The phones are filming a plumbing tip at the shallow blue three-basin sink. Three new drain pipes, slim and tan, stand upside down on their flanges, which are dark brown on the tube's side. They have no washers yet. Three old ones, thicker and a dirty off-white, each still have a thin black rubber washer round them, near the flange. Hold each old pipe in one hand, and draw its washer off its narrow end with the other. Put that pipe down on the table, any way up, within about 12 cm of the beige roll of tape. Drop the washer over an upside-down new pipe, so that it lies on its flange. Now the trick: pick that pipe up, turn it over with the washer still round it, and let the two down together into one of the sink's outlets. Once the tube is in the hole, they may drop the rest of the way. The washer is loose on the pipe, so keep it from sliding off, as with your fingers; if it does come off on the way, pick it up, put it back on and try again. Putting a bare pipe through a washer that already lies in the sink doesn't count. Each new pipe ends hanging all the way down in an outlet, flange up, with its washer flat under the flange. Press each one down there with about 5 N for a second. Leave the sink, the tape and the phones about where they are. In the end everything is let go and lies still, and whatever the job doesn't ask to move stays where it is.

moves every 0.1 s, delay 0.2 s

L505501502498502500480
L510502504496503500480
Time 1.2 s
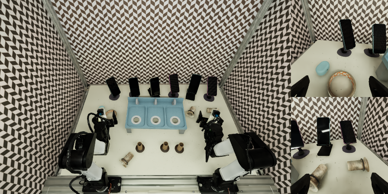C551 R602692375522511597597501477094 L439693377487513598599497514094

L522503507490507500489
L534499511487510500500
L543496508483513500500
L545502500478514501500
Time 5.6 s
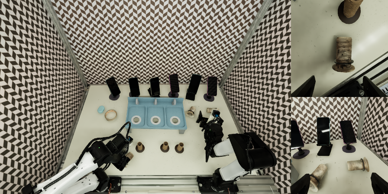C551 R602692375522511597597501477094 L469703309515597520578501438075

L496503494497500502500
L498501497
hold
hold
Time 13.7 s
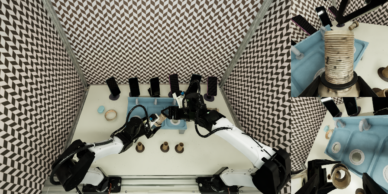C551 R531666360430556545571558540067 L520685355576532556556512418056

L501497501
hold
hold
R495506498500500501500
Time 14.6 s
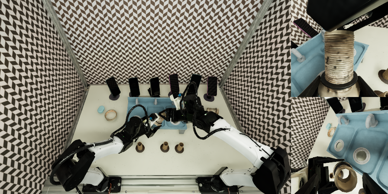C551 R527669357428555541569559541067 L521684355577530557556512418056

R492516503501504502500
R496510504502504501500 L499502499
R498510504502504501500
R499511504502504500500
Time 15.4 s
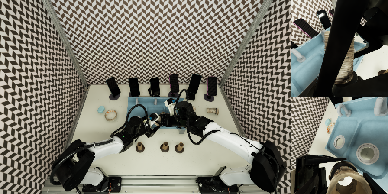C551 R521677355427556540569561540067 L521683355577530557556512418056

R501511502501503500500
R502509503501503500500
R503507503502503500500
R503507503502503499500
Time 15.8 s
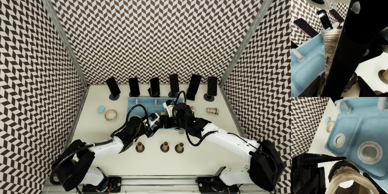C551 R519679354427556540568561540067 L521683355577530557556512418056

R503508503501503499500
R503507503501503499500
R503506502
R502504502
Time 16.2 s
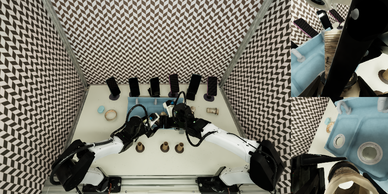C551 R520680354428555541569560540067 L521683355577530557556512418056

R501501501
hold
hold
hold
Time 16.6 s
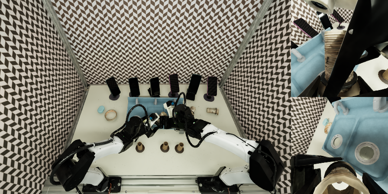C551 R520681355429555543570560539067 L521683355577530557556512418056

hold
R500501499500499500465
R500500500500500500465
R500500499500499500482
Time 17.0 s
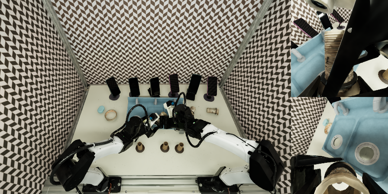C551 R520681355429555543570560539058 L521683355577530557556512418056

R500500500500500500484
R500500500500500500484
R500500500500500500484
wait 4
R503496501
R506492503
R513481506
R519470509
R526459512
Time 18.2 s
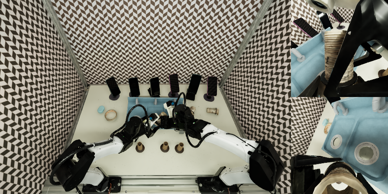C551 R521681355429556542570560539048 L520684355577530557556512418056

R530452512
R529460507504501498490 L499499502
R525470502506501495490 L497498503499500502490
R518489492507501492490 L486495506497500506490
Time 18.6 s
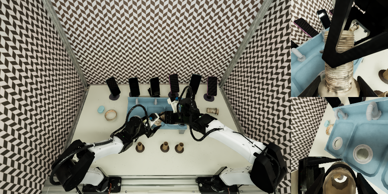C551 R527671358428556541569561538048 L520684355576530557556513418056

R511503485507501490490 L476490510495501510490
R508512482507501490490 L467482510495502512490
R507519480506501489490 L465479505494503513490
R507514488506502491490 L472489497493505512490
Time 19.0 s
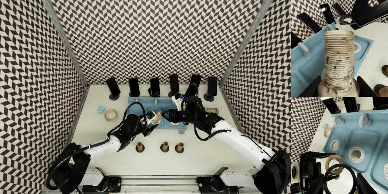C551 R530671355432558545574554541048 L513681359572537559559513420056

R506509491507503492490 L471503496490504515490
R505507491508503493490 L468512499489503517490
R505505491508502494490 L470512501491503516490
R505505492508502494490 L468512504492502515490
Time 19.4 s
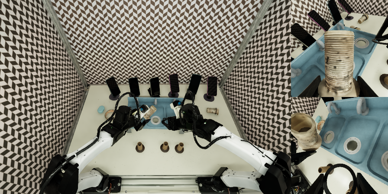C551 R531677350437563546578547542048 L503677361567546558558516420056

R505504494509503495490 L468515506492503516490
R504505493509503494490 L465518509492502517490
R504506493508503494490 L463520508491503518490
R504504494508503494490 L462521504490504517490
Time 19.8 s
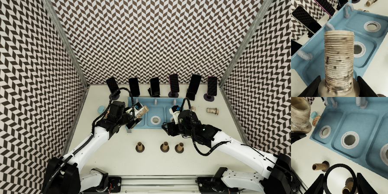C551 R531682346442565549581540543048 L491680364558559557558519421056

R505505494508503495490 L460519503489504517490
R505501497507503496490 L472514500491504513490
R505501497507503496490 L471514496490505512490
R504501497508503496490 L467514493488505512490
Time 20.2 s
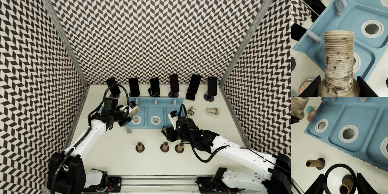C551 R532687342446567552583532545048 L478684368546571553556523420056

R504505493508503495490 L458515494486504513490
R505503496506503496490 L468513494488504510490
R505502497506504497490 L469514489487506509490
R505502497507505497490 L466515485485506509490
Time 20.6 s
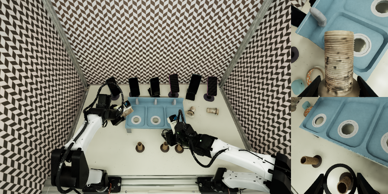C551 R532691338450568554585525546048 L465687368537581546553522418056

R504506493507504496490 L459515485484505510490
R505503496506504497490 L470512486486505507490
R505502498506505497490 L473518486486506508490
R505503497506506497490 L472524488486505508490
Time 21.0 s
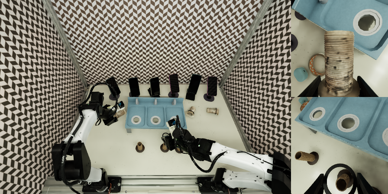C551 R532694335454568557586518548048 L453690367531587537550519416056

R504507494506505496490 L465529490485504509490
R506509494506505495490 L465530491486503509490
R507509497505506495490 L472527492488504509490
R506507499505506496490 L478523493490504508490
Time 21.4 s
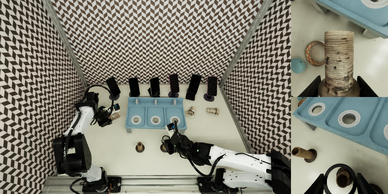C551 R532696333456567560587514548048 L445696366525592529548515413056

R506505500504506496490 L483520494492503506490
R506504501504505497490 L485518495492502505490
R506503501504504497490 L487516495493502504490
R506503502503504498490 L490516494492502503490
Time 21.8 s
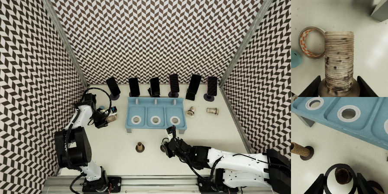C551 R532699331460567563588509547048 L438702365518595524545514412056

R505503501503504498490 L492514493492502502490
R505502501502504498490 L492514492492501501490
R505503501502504498490 L493513492493501501490
R506503501502504497490 L492513492493501501490
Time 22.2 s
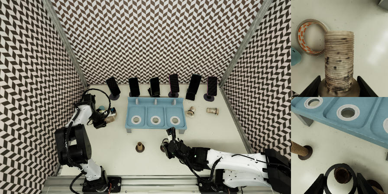C551 R532700330461566564588507546048 L435705366515596522544514411056

R506503502502504497490 L495512492493501501490
R506502502502503498490 L497512491492501500490
R506501503502503498490 L499511490492501500490
R506501502502503498490 L500509490492501499490
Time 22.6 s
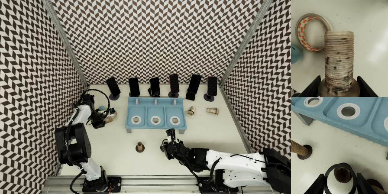C551 R532700330462566565589506546048 L432706366513597522543515411056

R505499503502503499490 L501509490493501499490
R504500502501502499490 L501509490493501499490
R503500501 L501507491494501499490
R503501501 L501504493495500499490
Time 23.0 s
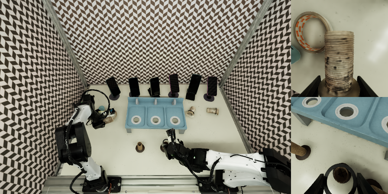C551 R533700330464565566589504545048 L432707366513597520543513411056

R502501500 L500501495497500499490
R502501500 L500499498
L500498501
L500498502
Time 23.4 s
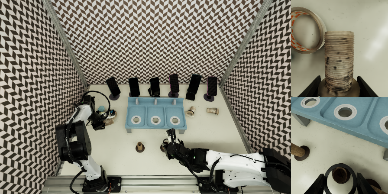C551 R533700330464565567590504544048 L432709364514598516543509410056

L500499502
hold
hold
hold
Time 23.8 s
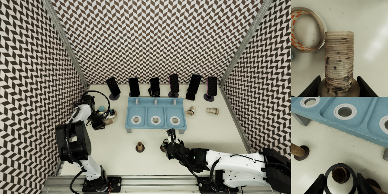C551 R533701330464565567590504544048 L432708364514598516543509410056

hold
R498501501500500499490 L501508501
R497504502500501498490 L501514502
R497504502 L501515502
R497505503499501497490 L502518500
R496503504 L502518499
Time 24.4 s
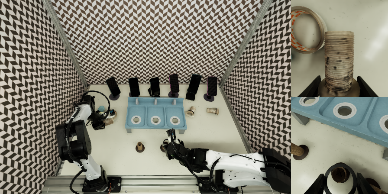C551 R534702330466567566590502544048 L432710365514598516543509410056

R495503504499501498490 L502517498
R494502504 L503516498
R493500504 L503515498
R493499504500501500490 L503515498
